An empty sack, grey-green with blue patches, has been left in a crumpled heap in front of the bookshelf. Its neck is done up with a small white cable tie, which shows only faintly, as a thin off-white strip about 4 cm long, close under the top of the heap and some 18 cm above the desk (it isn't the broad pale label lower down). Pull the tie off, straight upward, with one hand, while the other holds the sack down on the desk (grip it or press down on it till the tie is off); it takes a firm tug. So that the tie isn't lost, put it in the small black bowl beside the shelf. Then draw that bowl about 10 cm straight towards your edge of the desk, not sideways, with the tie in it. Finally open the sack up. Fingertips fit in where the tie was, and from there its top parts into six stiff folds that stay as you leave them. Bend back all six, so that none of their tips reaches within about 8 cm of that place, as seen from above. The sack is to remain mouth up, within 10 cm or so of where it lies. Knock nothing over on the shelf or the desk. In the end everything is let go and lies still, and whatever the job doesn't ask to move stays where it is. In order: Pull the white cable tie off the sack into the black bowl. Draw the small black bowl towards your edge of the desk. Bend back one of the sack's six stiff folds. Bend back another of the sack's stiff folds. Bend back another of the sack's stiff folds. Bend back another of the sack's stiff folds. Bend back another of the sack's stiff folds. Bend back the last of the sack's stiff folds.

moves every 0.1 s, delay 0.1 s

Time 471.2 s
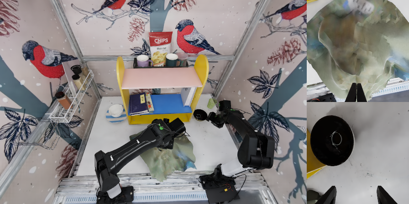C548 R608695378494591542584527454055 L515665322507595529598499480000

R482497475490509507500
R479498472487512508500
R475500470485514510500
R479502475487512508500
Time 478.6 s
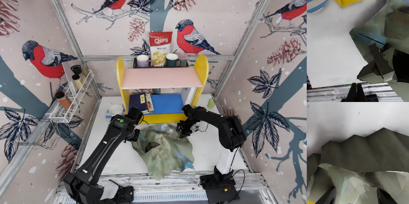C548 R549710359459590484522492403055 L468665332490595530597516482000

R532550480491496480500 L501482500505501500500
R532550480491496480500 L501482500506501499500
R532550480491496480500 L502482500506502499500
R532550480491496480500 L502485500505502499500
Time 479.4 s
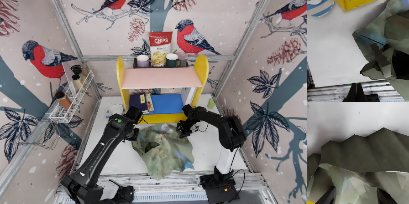C548 R549710359459590484522492403055 L468661332490594533597517481000

R532550480491496480500 L502491501503501499500
R532550480491496480500 L502493501503501499500
R532550480491496480500 L501496500
R532550480491496480500 L501498500
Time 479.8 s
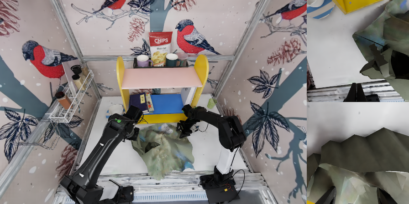C548 R549710359459590484522492403055 L468660332491593535597517481000

R532550480491496480500
R532550480491496480500
R532550480491496480500
R532550480491496480500
R532550481491496480506 L515501499499500498500
R531550481490496480506 L530503497498501497500
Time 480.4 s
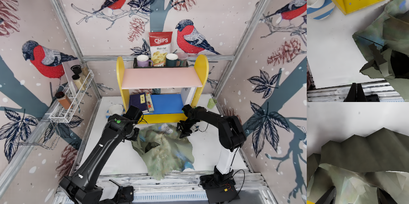C548 R549710359459590484522493403057 L469659332491593536597517480000

R532551481490496480505 L542505495497501495500
R532551481490496480500 L530508497496498497500
R532551481490496480500 L529510496495496497500
R532551481490496480500 L533509495495496496500
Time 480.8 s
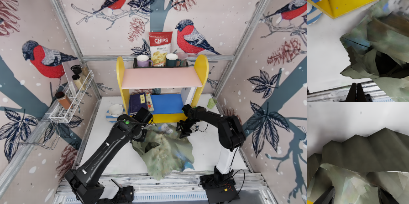C548 R549710359459590483522492403059 L480659331496593536596513476000

R531552482490496480500 L541509493494498495500
R531552482490497480500 L531509494494498496500
R531552482490497480500 L531510494494497496500
R531552482490497480500 L535511493493497495500
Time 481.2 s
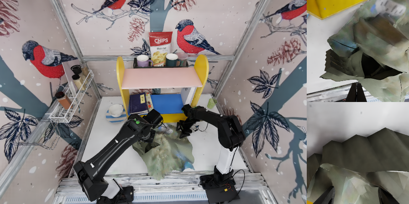C548 R549710359459590483523492403059 L491661330500594534596509475000

R531553483490497480500 L543512492493498495500
R531553483490497480500 L533512493493498496500
R531552482491497480500 L530518494493497496500
R532553481490497480500 L531523495493497496500
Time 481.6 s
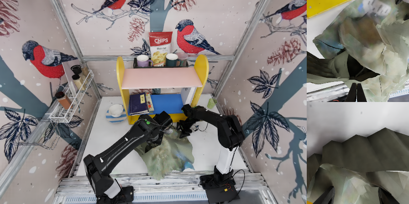C548 R549710359460590482523491403059 L502663328503595530596505474000

R532553481490497480500 L531524496494498497500
R532553481490497480500 L527535496493499499500
R531552481490497480500 L518544497493498500500
R532553481491497480500 L510539498494498501500
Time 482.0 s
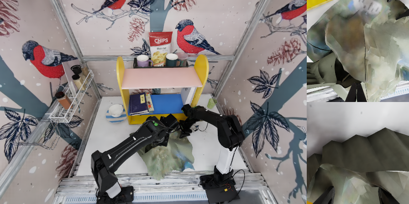C548 R549710359460590482523491403060 L510670327505596527596502474000

R532553482491497480500 L507542498494498501500
R532553482490497480500 L507545499495498501500
R532553481490497480500 L505540498495499501500
R532552481491497480500 L500528493496499501500
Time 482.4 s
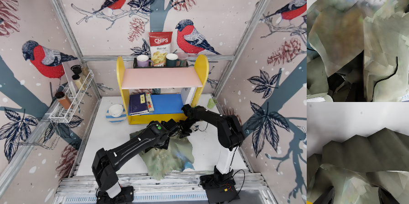C548 R549710359460590482523491403060 L510679327503597525597504475000

R532552481491497480500 L496517487496499501500
R532553481490497480500 L490512479497499501500
R532553481490497480500 L483507472497499502500
R532553481491497480500 L474504464496499503500
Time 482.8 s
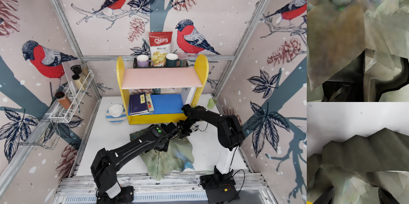C548 R549710359460590482523491403060 L509683324503597526597503474000

R532552481491497480500 L468503461495498504500
R532553481490497480500 L466504463495498505500
R532553481490497480500 L463508463495498507500
R532552481490497480500 L459513464495497509500
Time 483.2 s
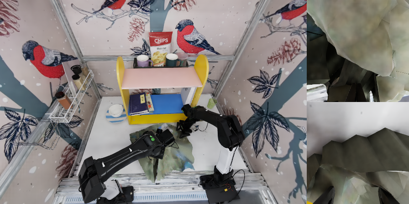C548 R549710359460590482523491403060 L503682315505596526596502473000

R532552481491497480500 L460515466495497510500
R531552482491497480500 L458517468495497510500
R532553482491497480500 L457518469495497510500
R532553481490497480500 L457519470495497510500
